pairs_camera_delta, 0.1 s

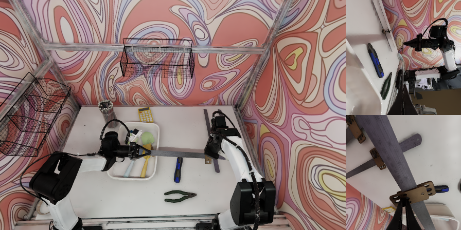R 179 183 847, -12 44 89, -42 79 -45, 8. L -119 183 827, 99 7 10, 12 -45 -89, 1. Camera 910, 3 -64 -76

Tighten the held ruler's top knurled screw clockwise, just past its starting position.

R: position x=+0 y=-2 z=-1 rotation rx=+0.5 ry=+0.2 rz=+0.5 grip=-8 | L: position x=+0 y=+0 z=+0 rotation rx=+0.0 ry=-0.1 rz=-0.1 grip=-1
